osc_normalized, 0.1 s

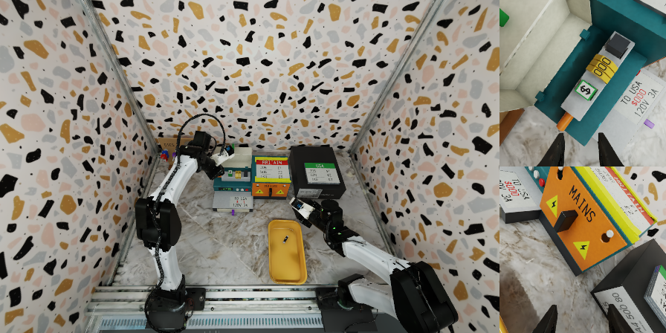R 325 -164 123, 77 44 -46, 64 -58 51, 47. L 457 170 188, 37 -37 -85, -81 -58 -10, 31. Camera -100 59 905, 63 -2 -78, -1 -100 2

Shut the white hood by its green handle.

[0.025, -0.031, -0.003, -0.045, -0.074, 0.045, 0.04, 0.021, -0.021, 0.014, -0.021, -0.042, 0.100, 0.32]
